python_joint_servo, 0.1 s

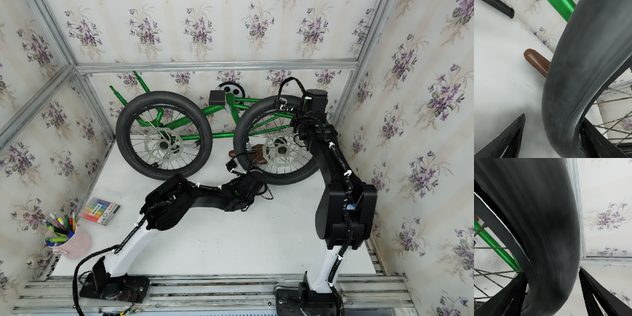R joints 3 106 97 -10 6 -73, 560 -280 338, 95 -3 -31, 29 -27 92, 75. L joints -54 141 95 16 -46 -69, 463 -99 68, 94 -2 -34, 23 -71 67, 75. Camera -156 -99 840, 67 5 -74, 8 -100 0
right.servo_j([0.045, 1.842, 1.685, -0.182, 0.097, -1.276])
right.gripper.move(0.075)
left.servo_j([-0.938, 2.466, 1.665, 0.271, -0.808, -1.207])
left.gripper.move(0.075)

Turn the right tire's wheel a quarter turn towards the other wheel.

right.servo_j([0.041, 1.707, 1.555, -0.258, 0.084, -1.146])
left.servo_j([-0.989, 2.359, 1.560, 0.219, -0.843, -1.209])
